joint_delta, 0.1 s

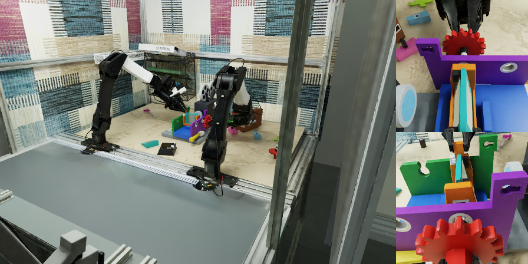R joints 1 112 64 -38 -75 -81, 336 -139 94, 1 97 -25, 99 -3 -11, 20. L joints -21 104 70 -21 57 53, 341 26 136, -2 -89 -45, -100 2 -1, 14. Camera -864 -705 576, 82 44 -37, 47 -88 0

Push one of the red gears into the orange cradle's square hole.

R504501501503507497487 L500500500500500500486
